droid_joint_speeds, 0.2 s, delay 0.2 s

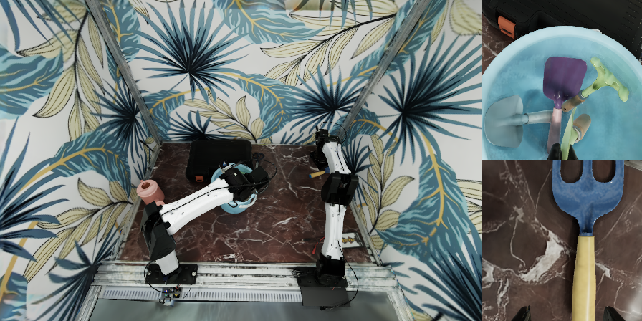R joints -6 147 143 -75 15 61, 527 -408 75, 15 -28 -95, -93 -37 -4, 52. L joints -56 99 97 -73 -39 -84, 296 69 233, 62 21 -75, 49 -86 17, 4. Camera -97 47 886, 62 -1 -78, 1 -100 3

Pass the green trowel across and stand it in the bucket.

[0.00, -0.02, -0.03, 0.02, -0.01, -0.01, 0.43, 0.00, 0.00, 0.00, 0.00, 0.00, 0.00, 1.00]
